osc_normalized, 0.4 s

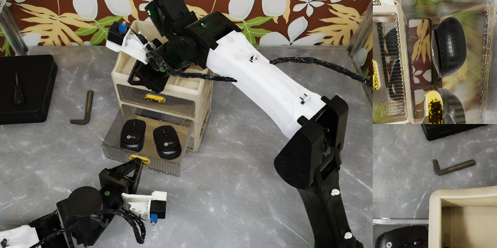R 364 118 250, 19 68 -71, 96 -28 -1, 9. L 215 113 135, 88 -45 -17, -16 8 -98, 13. Camera -125 4 779, 57 0 -82, 0 -100 0

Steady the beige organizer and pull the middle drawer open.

[0.000, 0.000, 0.001, 0.000, 0.000, 0.000, 0.91, -0.009, -0.005, -0.001, -0.015, 0.000, -0.029, 0.86]
